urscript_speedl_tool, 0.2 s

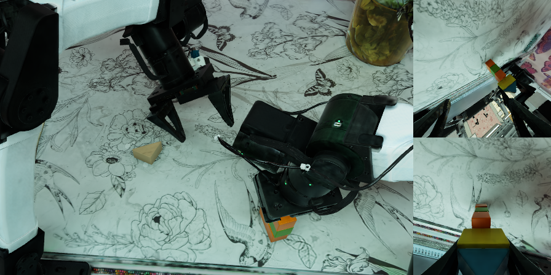R 127 591 272, -4 98 20, 97 -1 24, 60. L 1 570 397, 46 75 -49, 85 -53 -1, 93. Camera 701, 1 83 55, 100 -1 0

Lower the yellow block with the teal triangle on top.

speedl(in_tool([0.006, -0.001, -0.039, -0.02, 0.03, 0.00]), a=5) # right
rq_move(205) # right
speedl(in_tool([-0.015, 0.021, 0.023, 0.12, 0.11, 0.27]), a=5) # left
rq_move(6) # left
